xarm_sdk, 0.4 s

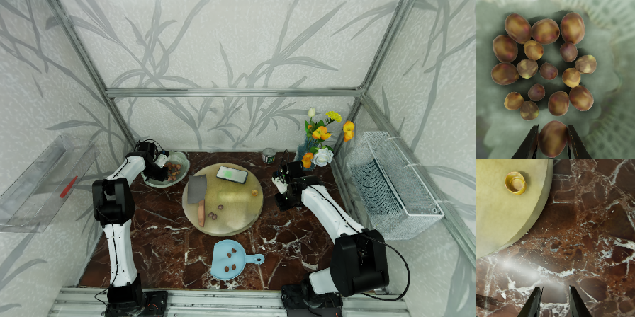R 305 -242 135, 30 12 -95, 35 -94 -1, 31. L 529 311 50, 32 -11 -94, -32 -95 0, 28. Camera -112 -62 888, 67 -1 -75, -3 -100 -2
right.set_servo_cartesian([304.6, -242.3, 134.9, -179.6, -18.6, 20.1])
right.set_gripper_position(269)
left.set_servo_cartesian([528.5, 311.2, 49.6, -179.9, -19.7, -18.7])
left.set_gripper_position(248)

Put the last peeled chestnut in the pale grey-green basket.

right.set_servo_cartesian([304.7, -242.3, 134.7, -179.6, -18.6, 20.0])
right.set_gripper_position(267)
left.set_servo_cartesian([525.1, 311.1, 51.1, -180.4, -18.2, -18.6])
left.set_gripper_position(344)
